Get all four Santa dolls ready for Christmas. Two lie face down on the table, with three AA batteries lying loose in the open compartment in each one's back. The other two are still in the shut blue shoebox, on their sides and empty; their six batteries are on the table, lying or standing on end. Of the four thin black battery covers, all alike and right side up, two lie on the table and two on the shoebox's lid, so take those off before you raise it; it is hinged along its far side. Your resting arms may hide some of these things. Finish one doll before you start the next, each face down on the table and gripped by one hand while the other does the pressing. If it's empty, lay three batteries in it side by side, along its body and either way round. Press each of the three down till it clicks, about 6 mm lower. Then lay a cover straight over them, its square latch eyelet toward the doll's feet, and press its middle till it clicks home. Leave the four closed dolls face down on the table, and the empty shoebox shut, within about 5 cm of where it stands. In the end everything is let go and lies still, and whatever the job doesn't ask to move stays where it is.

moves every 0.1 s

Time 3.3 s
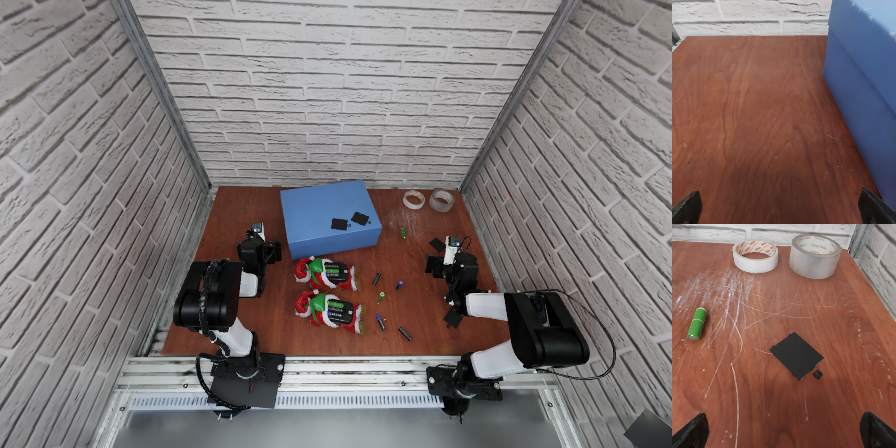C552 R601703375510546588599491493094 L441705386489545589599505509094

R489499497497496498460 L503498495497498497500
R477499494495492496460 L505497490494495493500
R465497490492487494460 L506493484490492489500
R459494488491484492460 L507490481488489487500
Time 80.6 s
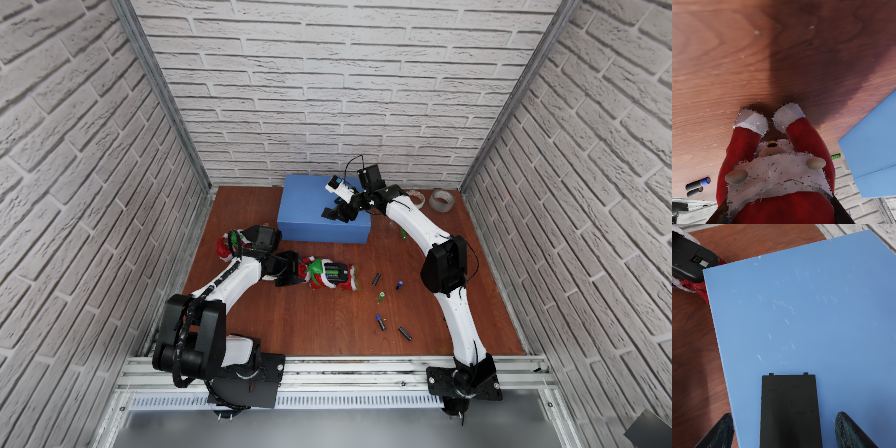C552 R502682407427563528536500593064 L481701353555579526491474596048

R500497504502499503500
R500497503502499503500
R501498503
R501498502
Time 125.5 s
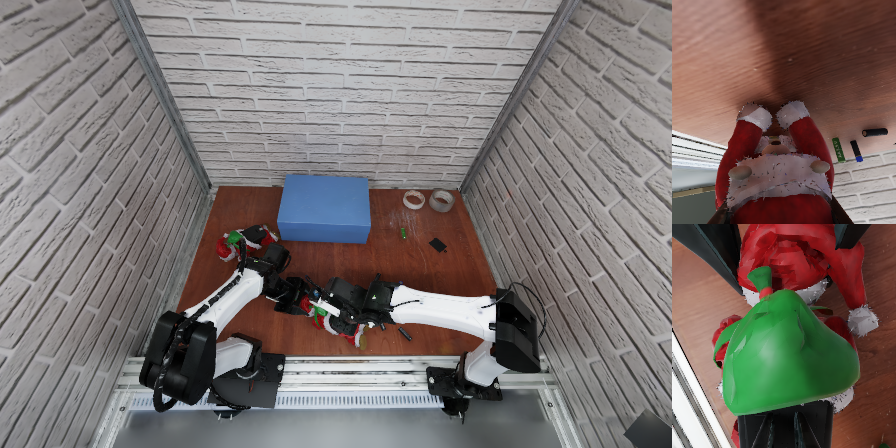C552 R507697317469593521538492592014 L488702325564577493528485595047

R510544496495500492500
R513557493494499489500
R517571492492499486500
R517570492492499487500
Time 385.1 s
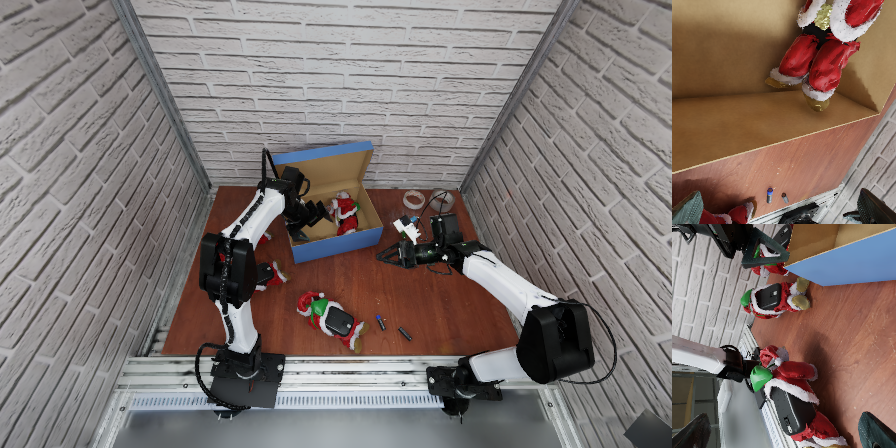C552 R539670351408538507538585537092 L493680382554583512574446539092

R509486512494503519500 L517505546526514498500
R508488510495503518500 L516505543525512498500
R510487512495504518500 L519512541525512497500
R509484513496504518500 L521516538525512497500
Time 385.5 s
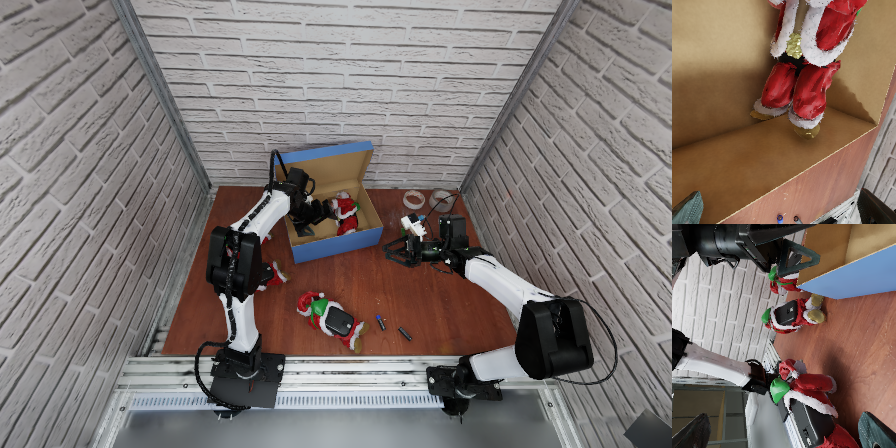C552 R542668355404524511526593527092 L497686390557580519577440522092

R510483513497504517500 L522518535523512497500
R511483513497504516500 L522517533520509497500
R510483511498503515500 L520511529518507496500
R509483509499502514500 L518506526517506496500
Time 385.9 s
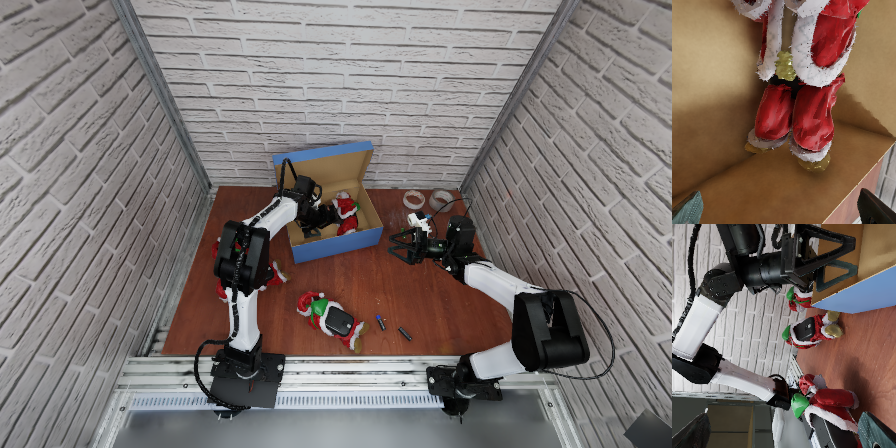C552 R545666360402511517514598517092 L502695395559578522578438511092

R507484507500502512500 L516503524515505496500
R505486502503501508500 L512499521513504497500
R505486501503501507500 L511498518511503497500
R506488501503502507500 L510498516510503498500
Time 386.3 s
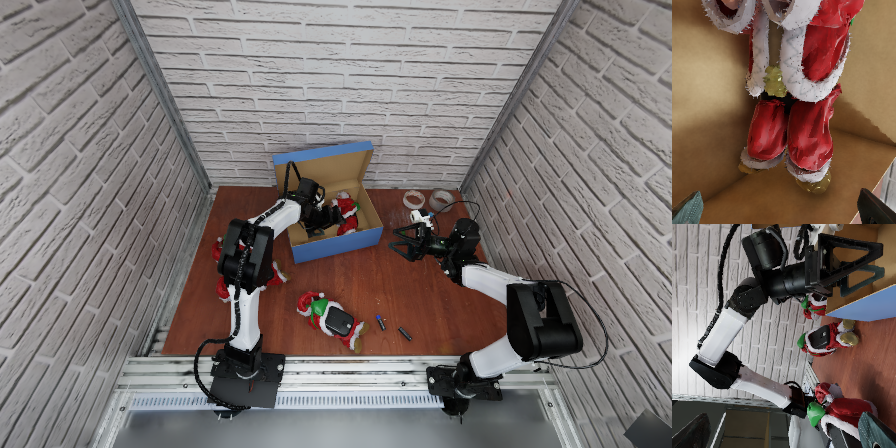C552 R546663363402503519505599515092 L505697397560576524577437506092

R507492502501503507500 L510499515509502498500
R507494502500503507500 L510501515508502498500
R508492503501503507500 L508499514508501498500
R508491503501503507500 L506497514508501498500
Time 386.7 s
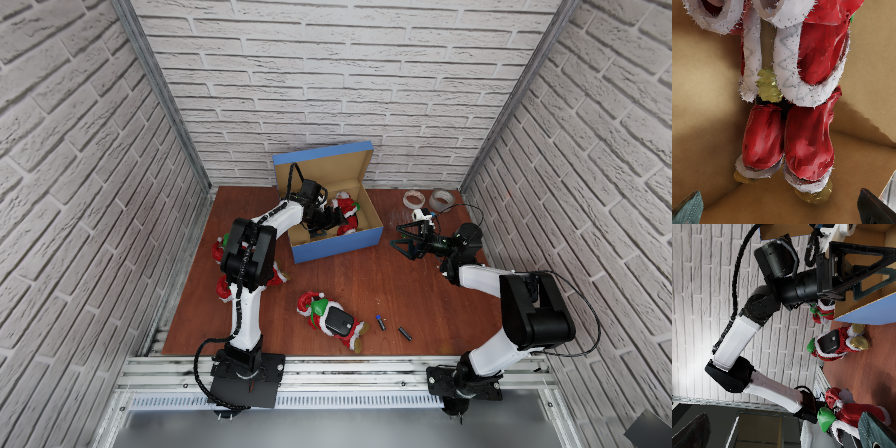C552 R548662365402497520499599511092 L507699398561576524577437505092

R506493500502503505500 L504495514508501498500
R504494497503502503500 L503494513507501499500
R503495496504502502500 L503494513507501499500
R503498497503502501500 L503494512507501499500
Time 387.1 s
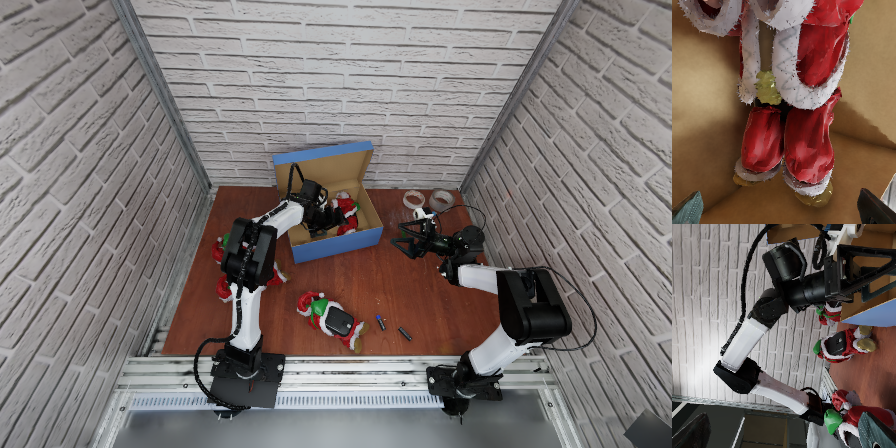C552 R548660365402494521497599510092 L507699398561575525577436504092

R503499498503502501500 L503493512507501499500
R503500498502503501500 L502493510506501499500
R502500498502502501500 L501494508505500499500
L501496505
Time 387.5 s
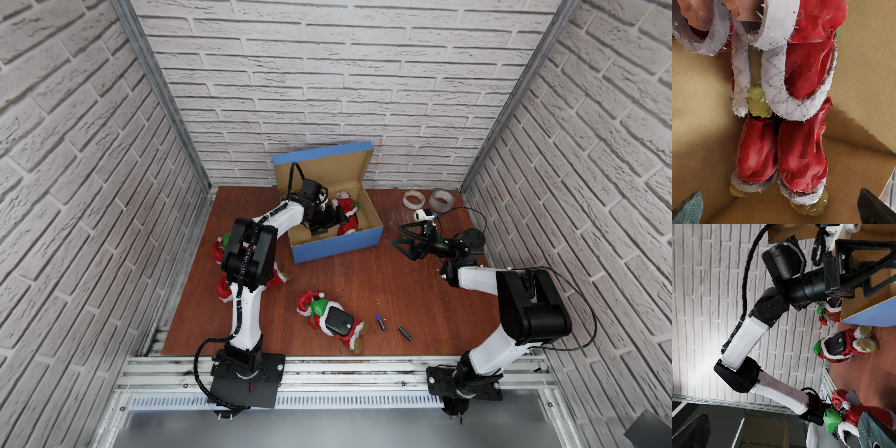C552 R549661364402494521496599511092 L508698401562573528576435501092

R501498501 L500497504
R501499502 L499498502
hold
hold
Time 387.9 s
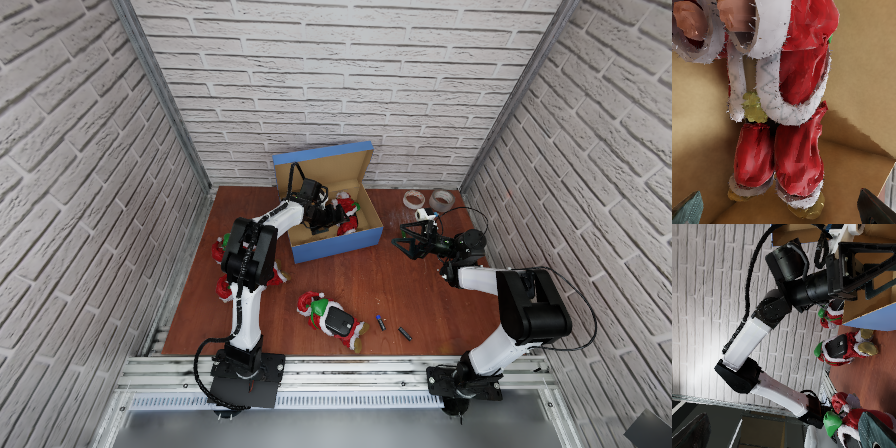C552 R549660365403493522496599513092 L508698401562573529576435500092

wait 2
L504506502
L510514504
L514520506499499500500
L518523506
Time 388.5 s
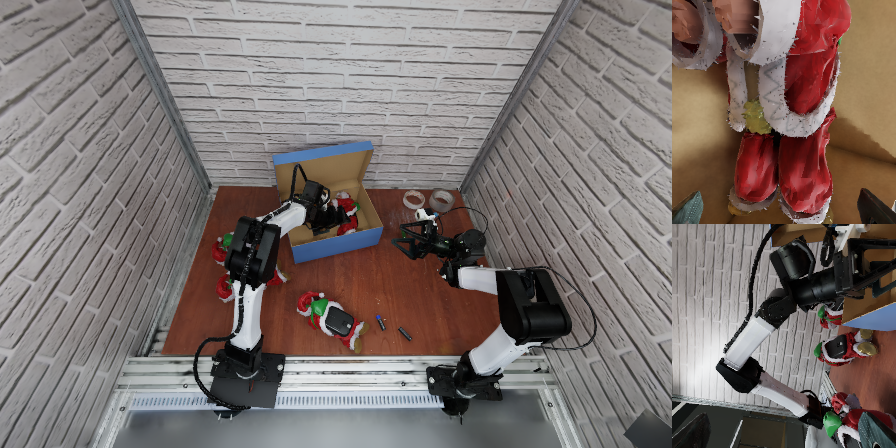C552 R549660365403493522496599513092 L510702402562573529577436499092

L519521507
L518517509
L515513509
L513511507
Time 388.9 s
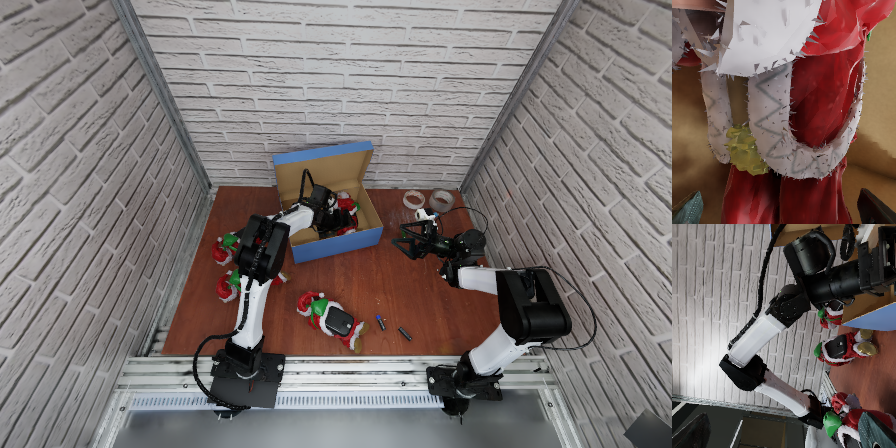C552 R549660365403493522496599513092 L515708404561574528577436499092

L508507505
L506503503
L503501502
L503501501
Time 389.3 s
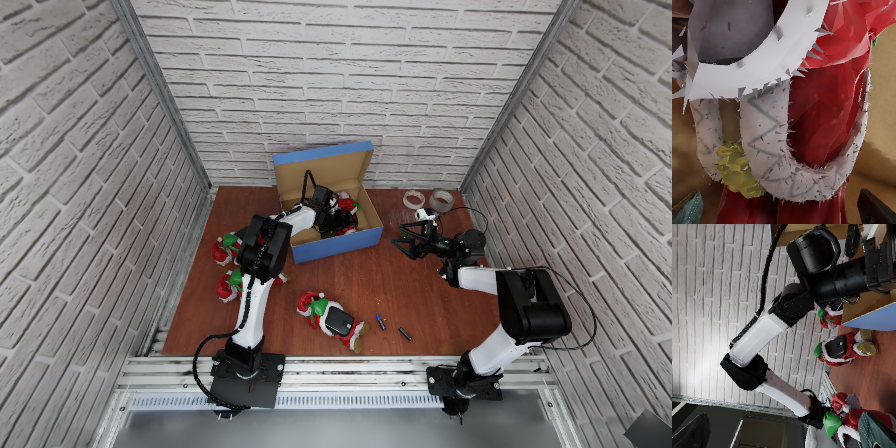C552 R549660365403493522496599513092 L516709405562573529577436499092

L503501500
L502502499
L502502499499498499490
L502502499499499500490
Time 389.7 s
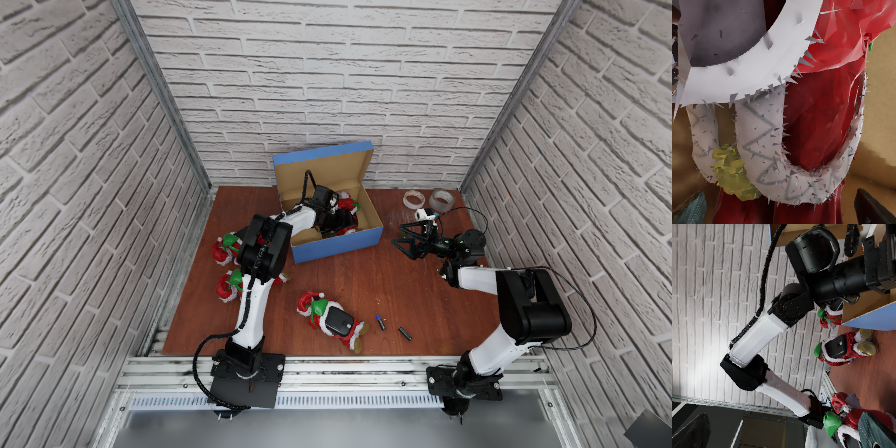C552 R549660365403493522496599513092 L517708406562573530576435500086

L501503499499499500481
L500503498499500500481
L499502499499500500481
L499502499499500500481
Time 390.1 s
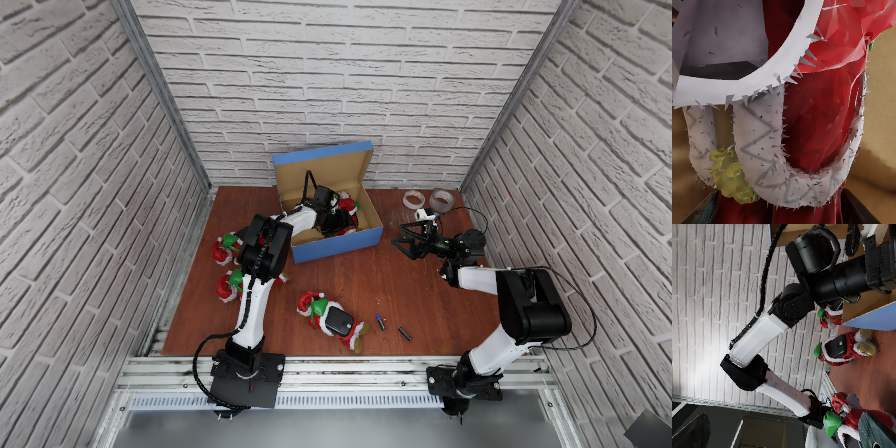C552 R549660365403493522496599512092 L517709406562573530576435501070

L499502499499500500481
L499502498499500500490
L499502499499500500490
L499495498499500500490
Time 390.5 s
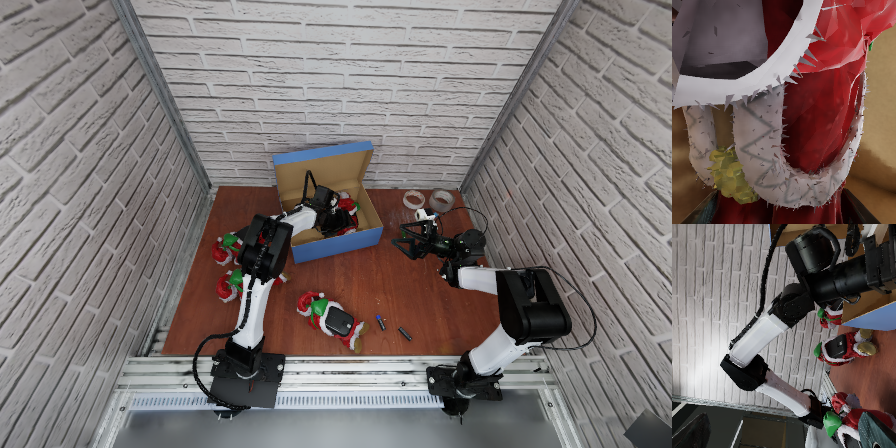C552 R549660365403493522496599512092 L517709406562573530576435501070

L499488498
L499482498
L498475498
L499472499
L499469499
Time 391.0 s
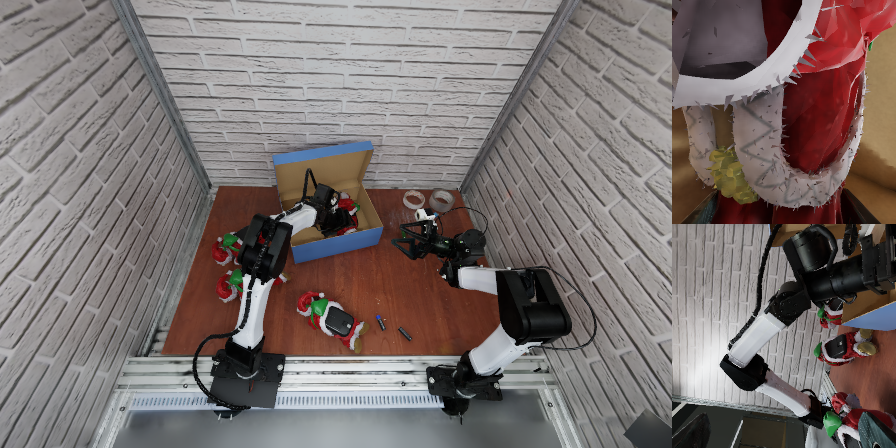C552 R549660365403493522496599512092 L517707405561575528577436503070

L500471500
L500472501503500499490
L500473502504500498490
L501473502504500498490
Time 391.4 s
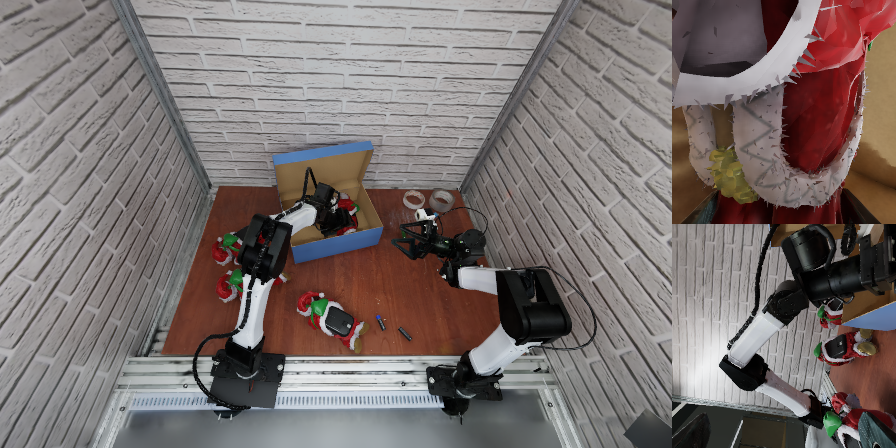C552 R549660365403493522496599512092 L517707405560575526577437504070

L501473503505500498490
L501473503505500498490
L501473503505500498490
L502475504505501498490
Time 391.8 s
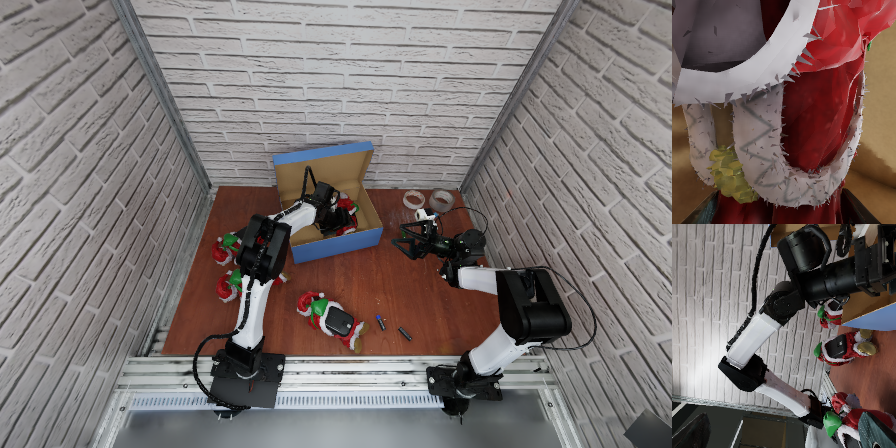C552 R549660365403493522496599512092 L516705404560576527578437505070

L503480505505501498490
L503487505504501498490
L502496503502501499490
L501501502
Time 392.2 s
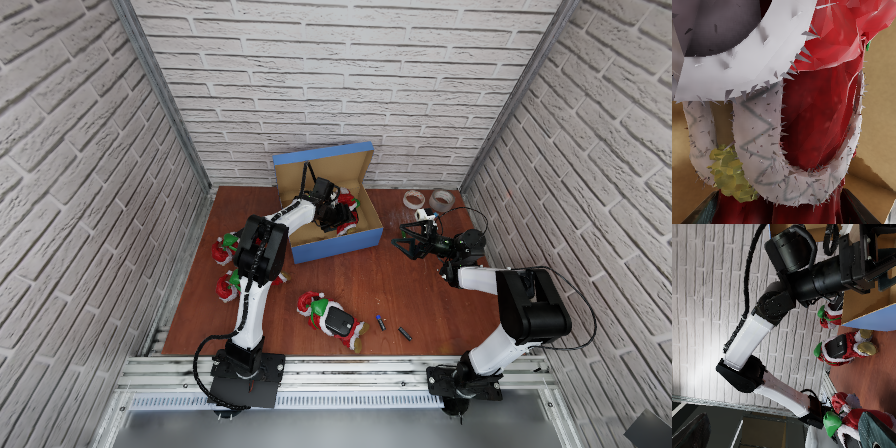C552 R549660365403493522496599512092 L517700405561574529577436503070

L502501502
L501501502
L501501501
L501502501
L502502501
L501502501
L501502501
L501502501
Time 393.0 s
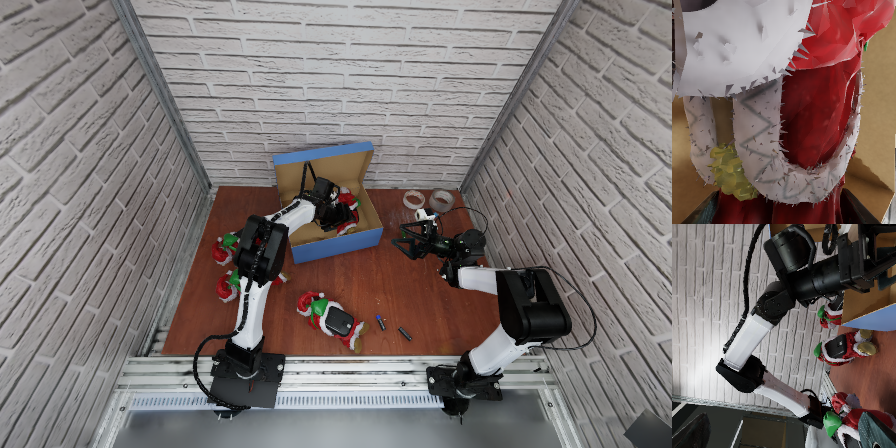C552 R549660365403493522496599512092 L517700405561574529577436502070

L501503500
L500503501
L500503500
R500499499 L500491500
R499499499 L500479500
L499467499
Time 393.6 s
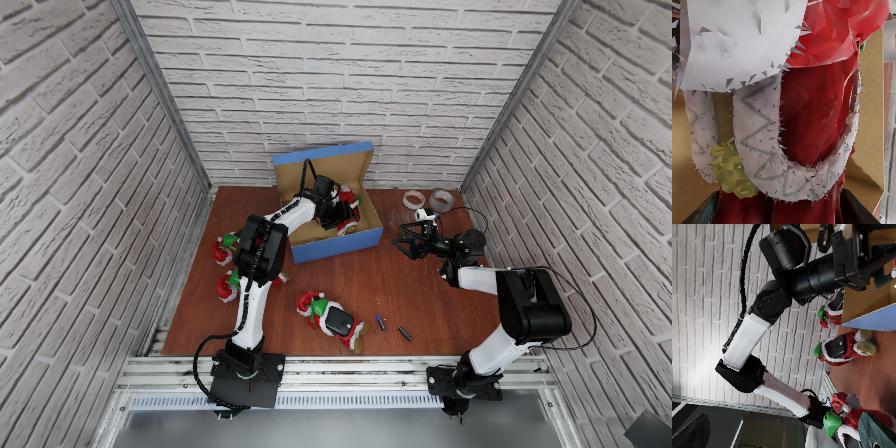C552 R549660365403493522496599512092 L517696406562573530576435501070

L498459498
L496458491498500500490
L495457486497500500490
L492457475497502497490
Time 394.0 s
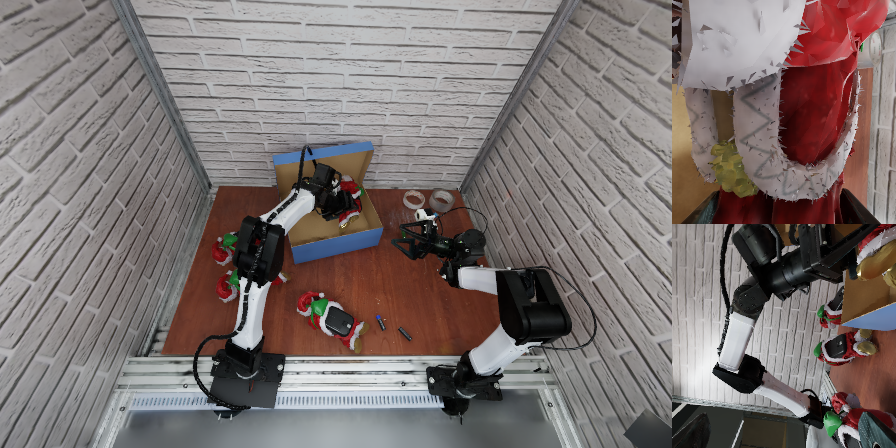C552 R549661365403493522496599512092 L518685407563572531575434499070

L491455466498503493490
L492462467498503492490
L492469461499505490490
L492477460499505488490
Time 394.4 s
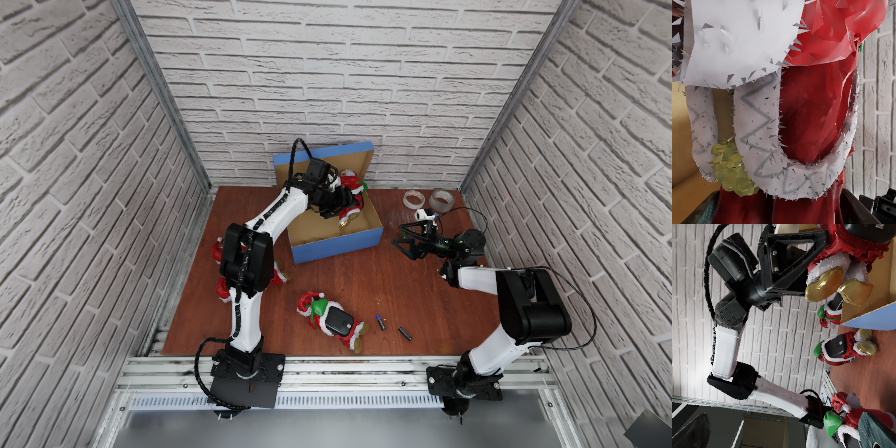C552 R549661365403493522496599512092 L517673398570565529569428495069

L492486463498505490490
L495481463500505487490
L497474463503506484490
L497477467502505486490
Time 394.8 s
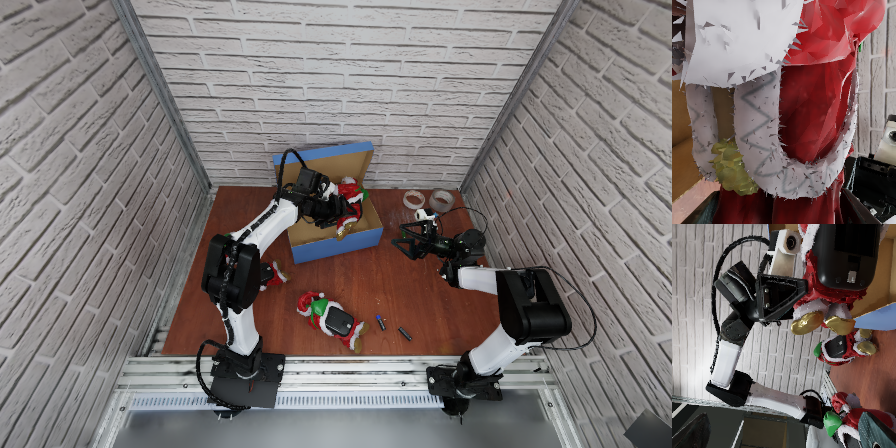C552 R549661365403493522496599512092 L515670387578558525561421491069

R491498502 L497475467503505485490
R483498503 L498476469503505485490
R479498505 L496482467502505486490
R479496507 L497483471501504487490
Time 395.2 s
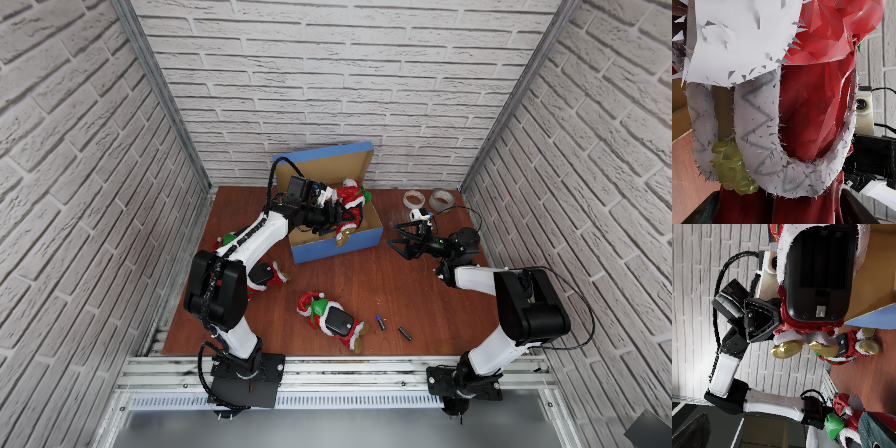C552 R545661365402493521496599512092 L514664378585547523551415486069

R483496509 L498484477501504489490
R485497509 L498486480501503490490
R487498508 L498489483500503492490
R489499507 L497492485500502493490
